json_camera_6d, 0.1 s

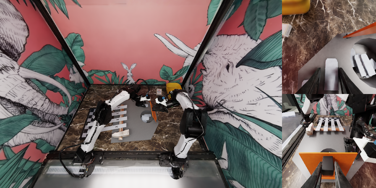R 110 113 698, -89 34 29, -8 -77 63, 24. L 34 99 857, 64 53 56, -8 77 -64, 41. Camera 796, 1 -64 -77
{"right": {"position": [0.110, 0.113, 0.698], "rotation": [-0.441, -0.542, -0.715, -0.083, -0.769, 0.634], "gripper": 0.024}, "left": {"position": [0.034, 0.099, 0.857], "rotation": [0.763, -0.364, -0.534, -0.081, 0.766, -0.638], "gripper": 0.041}}

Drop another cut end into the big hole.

{"right": {"position": [0.110, 0.113, 0.698], "rotation": [-0.442, -0.542, -0.715, -0.083, -0.769, 0.634], "gripper": 0.010}, "left": {"position": [0.034, 0.100, 0.856], "rotation": [0.764, -0.368, -0.530, -0.073, 0.766, -0.639], "gripper": 0.000}}
